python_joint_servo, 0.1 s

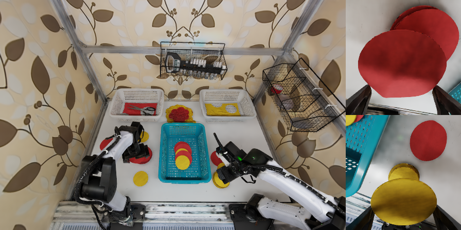R joints 41 62 52 -70 4 14, 150 -190 133, 17 6 -98, 45 -89 3, 80. L joints -9 91 61 -64 1 -26, 248 261 73, -7 -1 -100, 28 -96 -1, 87. Camera -99 76 900, 62 -1 -79, -1 -100 0
right.servo_j([0.709, 1.086, 0.902, -1.215, 0.078, 0.240])
right.gripper.move(0.080)
left.servo_j([-0.153, 1.589, 1.066, -1.123, 0.010, -0.451])
left.gripper.move(0.087)

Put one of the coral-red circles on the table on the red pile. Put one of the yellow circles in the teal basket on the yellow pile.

right.servo_j([0.659, 1.040, 0.749, -1.090, 0.044, 0.165])
right.gripper.move(0.076)
left.servo_j([-0.185, 1.643, 1.131, -1.117, 0.017, -0.492])
left.gripper.move(0.084)
